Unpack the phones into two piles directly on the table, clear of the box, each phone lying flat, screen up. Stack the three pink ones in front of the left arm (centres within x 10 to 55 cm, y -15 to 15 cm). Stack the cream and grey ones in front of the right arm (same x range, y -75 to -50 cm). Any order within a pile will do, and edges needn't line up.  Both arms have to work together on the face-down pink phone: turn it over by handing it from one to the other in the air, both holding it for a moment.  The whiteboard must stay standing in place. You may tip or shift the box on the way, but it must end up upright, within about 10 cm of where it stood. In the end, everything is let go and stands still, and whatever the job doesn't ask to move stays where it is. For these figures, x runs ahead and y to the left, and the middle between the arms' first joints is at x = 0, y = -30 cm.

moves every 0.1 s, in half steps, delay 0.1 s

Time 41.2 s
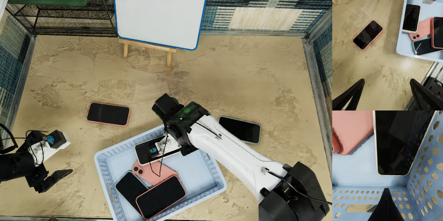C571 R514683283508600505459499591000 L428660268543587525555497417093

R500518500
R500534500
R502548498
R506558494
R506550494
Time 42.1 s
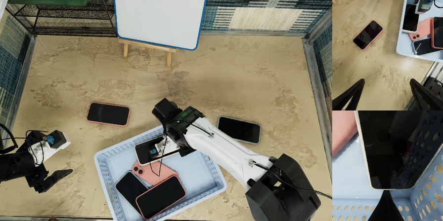C571 R513692283508600505459498591000 L428660268543587525555497417093

R507510492
R495508484494502502500
R480508475491502509500
R466506468491502511500
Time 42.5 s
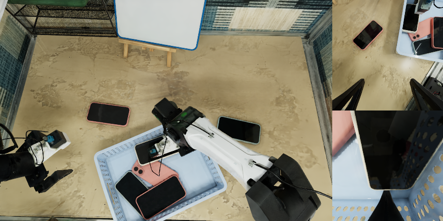C571 R513692284507600506459498591000 L428660268543587525555497417093

R455504461491502511500
R447502453493502508500
R440500446493500508500
R442498445492502506500
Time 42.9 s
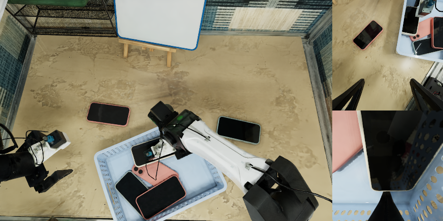C571 R509692280505600505459498591000 L428660268543587525555497417093

R449496447494504506500
R457494455494504506500
R463494460494504504500
R478466471494504504500
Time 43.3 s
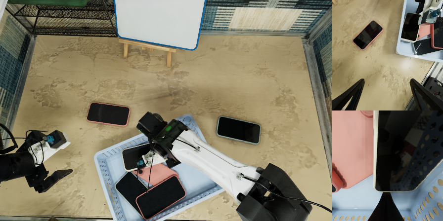C571 R503692274504600504458498591000 L428660268543587525555497417093

R487438481494504504500
R491392485494502504500
R493356486496502504500
R490332493497502508514
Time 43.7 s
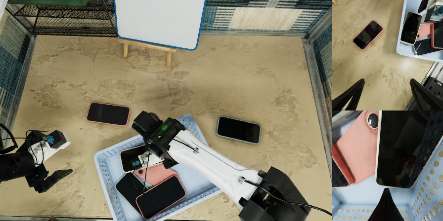C571 R500685274504600503459499591000 L428660268543587525555497417093

R488326497497502512508
R477372509493500518519
R471420520489500521511
R464466530485498521508
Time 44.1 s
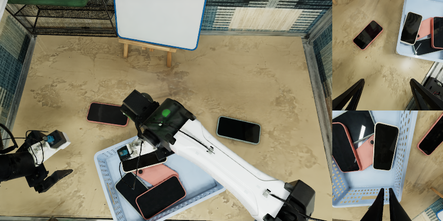C571 R494660279493599508459490591017 L428660268543587525555497417093

R471498522485498513500
R467524520483496511513
R461534520483496513513
R452538531485496517507
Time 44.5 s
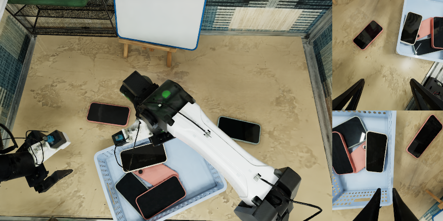C571 R490660286487599504461491592027 L428660268543587525555497417093

R463530520487498515500
R478532505489498509500
R486528495492498506500
R486530493494498504500
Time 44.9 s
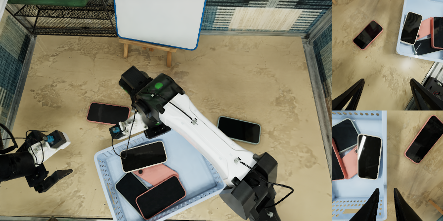C571 R485667290484599498460495592033 L428660268543587525555497417093

R490538493492500502500
R490534493494500502500
R492532493494500502500
R492528493494500502500
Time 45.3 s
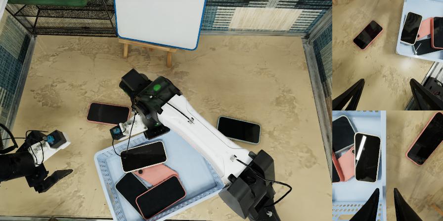C571 R485672290484599497460497592033 L428660268543587525555497417093

R492524493494500502500
R492524493494500502500
R493526490492500500500
R493524490492500500500
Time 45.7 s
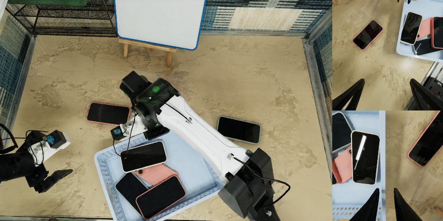C571 R485674290484599496460497592033 L428660268543587525555497417093

R493518490494500502500
R493510490
R493504490
R494498492
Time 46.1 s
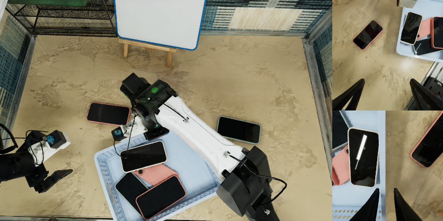C571 R485677290485599495460499592033 L428660268543587525555497417093

R494496492
R494496492
R496498492
R498496496
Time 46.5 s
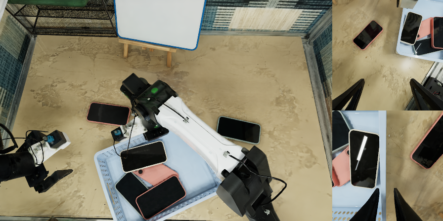C571 R484678290484599494460499591033 L428660268543587525555497417093

R500496498
R500494500
R500494500
R500492502
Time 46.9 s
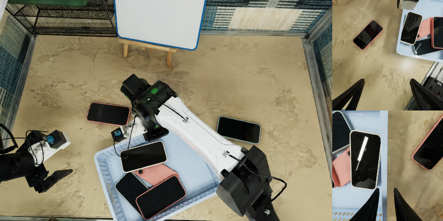C571 R484678289484598493460500591033 L428660268543587525555497417093

R500492502
R500492502
R500492502
R498512504
R497534508
R497552508
R497560508
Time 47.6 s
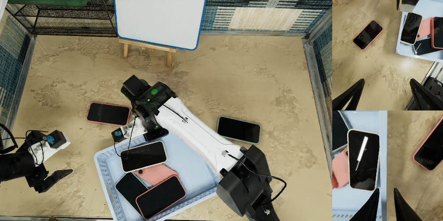C571 R484680289484598493460500592033 L428660268543587525555497417093

R495554508
R495546508
R497534508
R498528504
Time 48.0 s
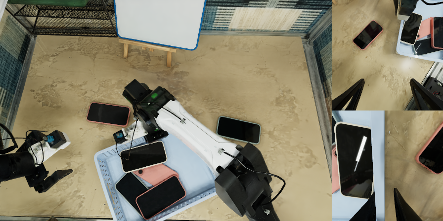C571 R483685290483598494460499592033 L428660268543587525555497417093

R500526502
R502524500
R492522493498500496505
R477520485498498496505
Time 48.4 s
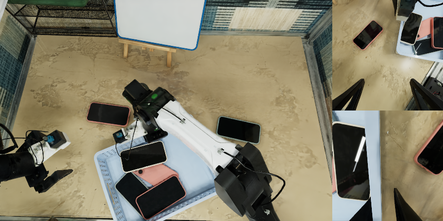C571 R483686290482598495460498592034 L428660268543587525555497417093

R478520471498500496529
R479518459498498496527
R485520453498498496530
R493510458500500496517
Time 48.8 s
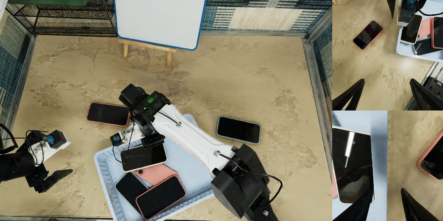C571 R481687287482598494460498592067 L428660268543587525555497417093

R496484472500500498509
R495464482
R495424490
R494384496
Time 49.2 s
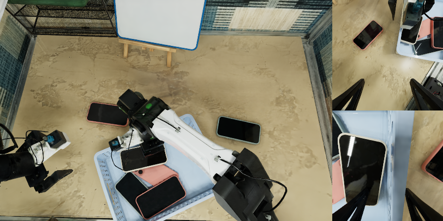C571 R480685284483598494460499592080 L428660268543587525555497417093

R499382476500510498500
R509402447496520496500
R521454415490532493507
R518478409492542495507
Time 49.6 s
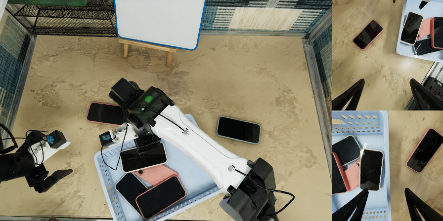C571 R478669283479598497466496594081 L428660268543587525555497417093

R511500419496546498507
R498510442504548504500
R490512469506540508500
R485518487508532507500
